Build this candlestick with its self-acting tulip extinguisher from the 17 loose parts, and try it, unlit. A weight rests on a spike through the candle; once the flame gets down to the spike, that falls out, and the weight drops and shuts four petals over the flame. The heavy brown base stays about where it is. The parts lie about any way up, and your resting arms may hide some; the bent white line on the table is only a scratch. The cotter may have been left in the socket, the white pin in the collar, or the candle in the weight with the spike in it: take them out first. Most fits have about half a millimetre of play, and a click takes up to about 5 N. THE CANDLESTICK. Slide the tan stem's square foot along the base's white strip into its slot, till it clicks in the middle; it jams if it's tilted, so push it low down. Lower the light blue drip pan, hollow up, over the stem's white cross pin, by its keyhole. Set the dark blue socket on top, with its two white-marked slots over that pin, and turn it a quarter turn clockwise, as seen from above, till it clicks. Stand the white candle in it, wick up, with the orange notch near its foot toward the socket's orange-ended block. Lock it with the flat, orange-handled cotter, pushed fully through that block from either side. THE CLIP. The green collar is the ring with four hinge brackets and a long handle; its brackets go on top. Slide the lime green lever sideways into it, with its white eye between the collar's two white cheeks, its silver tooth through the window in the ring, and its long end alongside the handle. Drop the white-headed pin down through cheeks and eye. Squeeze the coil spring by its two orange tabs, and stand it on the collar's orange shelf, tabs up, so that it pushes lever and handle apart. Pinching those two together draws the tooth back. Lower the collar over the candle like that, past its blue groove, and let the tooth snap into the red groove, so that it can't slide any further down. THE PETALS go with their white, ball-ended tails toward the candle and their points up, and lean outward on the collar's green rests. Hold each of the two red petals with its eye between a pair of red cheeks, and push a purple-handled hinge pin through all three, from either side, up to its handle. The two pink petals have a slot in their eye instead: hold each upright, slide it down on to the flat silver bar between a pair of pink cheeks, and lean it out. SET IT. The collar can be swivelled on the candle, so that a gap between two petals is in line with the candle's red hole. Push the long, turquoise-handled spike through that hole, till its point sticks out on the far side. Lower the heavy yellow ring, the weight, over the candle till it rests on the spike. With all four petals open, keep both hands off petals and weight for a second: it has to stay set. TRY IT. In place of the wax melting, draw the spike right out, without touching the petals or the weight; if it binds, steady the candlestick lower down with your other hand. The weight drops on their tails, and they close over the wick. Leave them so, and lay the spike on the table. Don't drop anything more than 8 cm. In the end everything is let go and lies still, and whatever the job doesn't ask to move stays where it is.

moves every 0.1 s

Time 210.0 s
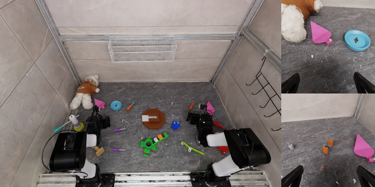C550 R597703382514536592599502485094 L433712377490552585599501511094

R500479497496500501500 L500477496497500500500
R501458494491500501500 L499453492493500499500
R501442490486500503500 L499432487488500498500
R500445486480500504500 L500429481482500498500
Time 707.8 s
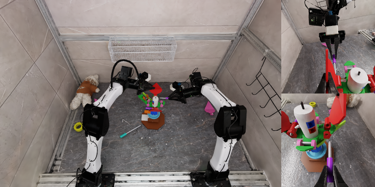C550 R546677391415553508507497600010 L524657396597523497493517402002

R494495494494500502491
R494495493495499502491
R495496493495499502491
R496497494496499502491
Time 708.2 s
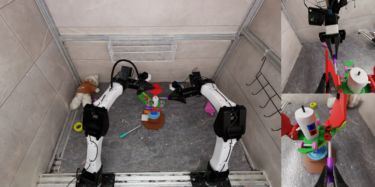C550 R545676391415553506507499600010 L524657396597523497493517402002

R497498496497499502491
R498499497
R499499498
hold
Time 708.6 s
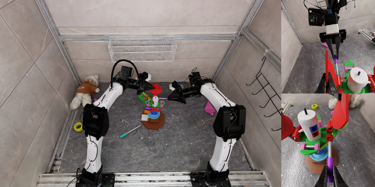C550 R545676390415552505507502600010 L524657396597523497493517402002

hold
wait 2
L499503499
R500499500500499499491 L499505499
L498507498
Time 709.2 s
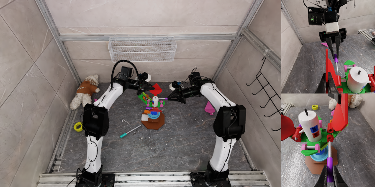C550 R545676390414551504507502600010 L524658396597523497493517402002

L499506498
L499505499
L499503499
hold
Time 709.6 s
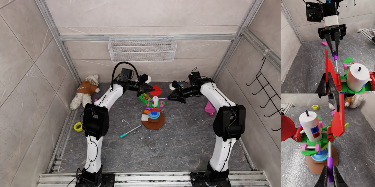C550 R544675390414552504506503600010 L523661395597523497493515401002

hold
L499497499
L499497499
L499497499
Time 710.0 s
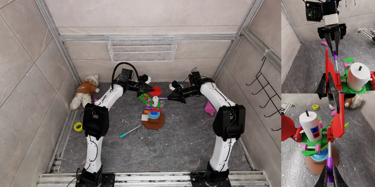C550 R544675390414552504506502600010 L523662395597523497493516402002

L499496499
L499496499
L499496499
L500496499
L500496499
L500496499
L500496499
L500496499
L500496499
L500496499
L500497499
L500497499
hold
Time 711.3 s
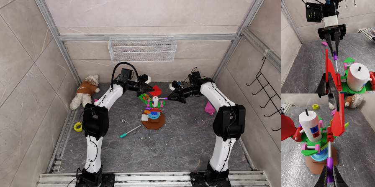C550 R545675390415552504506502600010 L523661395597523497493517402002

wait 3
L500503500
L500505500
L501507500
L501509499
L501508499
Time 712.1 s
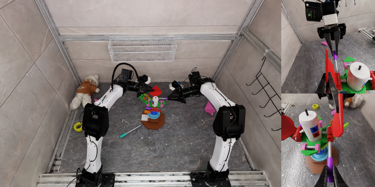C550 R545675390415552504506502600010 L523662395597523497493517402002

L501505500
hold
hold
hold
